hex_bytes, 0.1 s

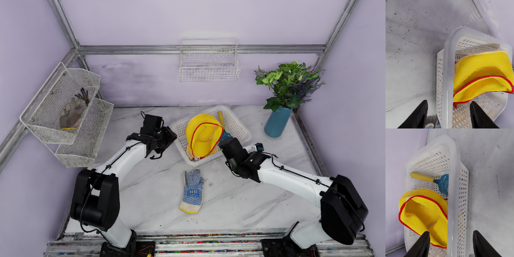R 167 734 480, 3 65 76, 35 71 -62, 55. L -100 735 540, 36 73 58, 68 -63 38, 54. Camera 877, 0 77 64, 100 0 0

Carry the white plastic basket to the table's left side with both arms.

7F680582C7F780F8126A980D7F48467ED8048176BF
